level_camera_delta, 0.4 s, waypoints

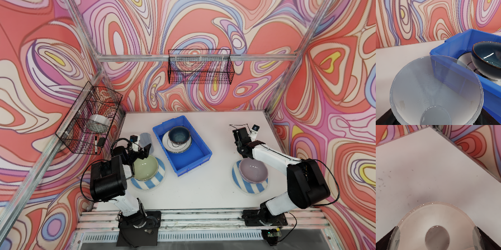R 354 760 503, 49 61 62, 79 -3 -61, 79. L -269 781 507, 35 25 90, 94 -4 -35, 77. Camera 890, -1 77 64, 100 1 0

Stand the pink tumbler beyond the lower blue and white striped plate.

R502512504504504497472 L497503499501497501513
